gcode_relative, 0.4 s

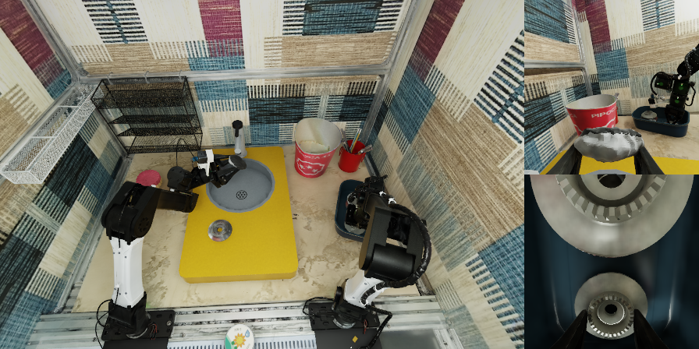R 289 -418 35, 25 -10 -96, -36 -93 0, 41. L 426 9 238, 20 -94 27, -96 -25 -16, 45. Camera -147 -75 853, 64 -1 -77, -4 -100 -2

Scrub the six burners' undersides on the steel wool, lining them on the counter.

T1 G91 G1 X2.1 Y7.4 Z80.8 A0.6 B-0.1 C0.4 S28.2
T2 G91 G1 X0.0 Y0.0 Z0.0 A0.0 B0.0 C0.0 S40.5
